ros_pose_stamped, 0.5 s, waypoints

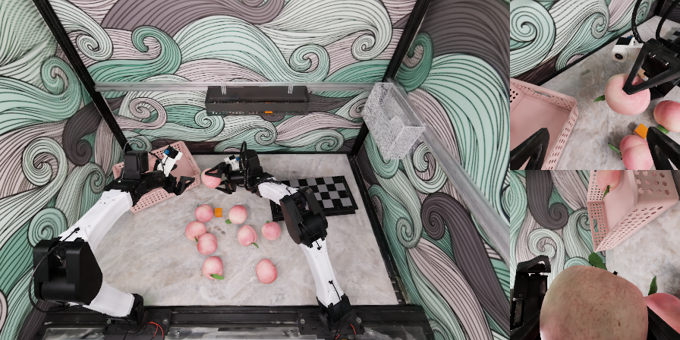R 457 102 158, 8 97 -22, -4 -22 -97, 76. L 433 196 225, 66 -53 -53, -64 -77 -3, 94. Camera -124 -68 902, 65 0 -76, 0 -100 0
right_pose: {position: {x: 0.4567, y: 0.1023, z: 0.1581}, orientation: {x: -0.781, y: 0.040, z: -0.017, w: 0.623}}
right_gripper: {position: 0.0761}
left_pose: {position: {x: 0.4331, y: 0.1964, z: 0.2255}, orientation: {x: 0.820, y: -0.305, z: 0.460, w: 0.152}}
left_gripper: {position: 0.0935}

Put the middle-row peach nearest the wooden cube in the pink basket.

right_pose: {position: {x: 0.4566, y: 0.1022, z: 0.1579}, orientation: {x: -0.780, y: 0.039, z: -0.019, w: 0.625}}
right_gripper: {position: 0.0699}
left_pose: {position: {x: 0.4197, y: 0.1462, z: 0.1955}, orientation: {x: 0.800, y: -0.365, z: 0.431, w: 0.204}}
left_gripper: {position: 0.0944}
